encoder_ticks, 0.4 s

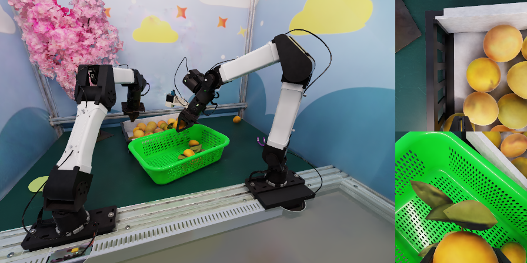R joints 40 86 63 -33 -16 -20, 265 -32 153, 24 54 -81, 89 -45 -3, 48. L joints -20 137 130 -65 -19 -27, 518 171 116, 38 20 -90, 19 -97 -14, 4. Camera -402 90 432, 88 -26 -40, -28 -96 0
2500,3024,2763,1668,1870,1822,48,1819,3605,3526,1305,1831,1742,4

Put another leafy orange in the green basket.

2527,3018,2729,1726,1879,1836,42,1820,3577,3513,1306,1815,1731,2
